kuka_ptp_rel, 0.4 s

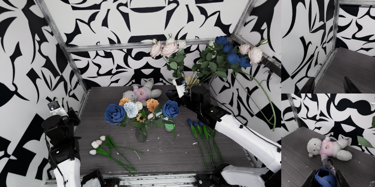R joints 28 74 61 -5 -5 -1, 373 -91 319, 80 51 -31, 54 -84 -1, 26. L joints 27 43 45 -13 0 0, 278 436 326, 88 41 -23, 43 -90 0, 41. Camera -75 68 824, 67 0 -74, -4 -100 -3

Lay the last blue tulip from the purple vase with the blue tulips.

R: PTP_REL {A1 -2.74, A2 -0.36, A3 -2.14, A4 -8.46, A5 1.34, A6 -0.16}
R: GRIP(23.7)
L: GRIP(40.2)
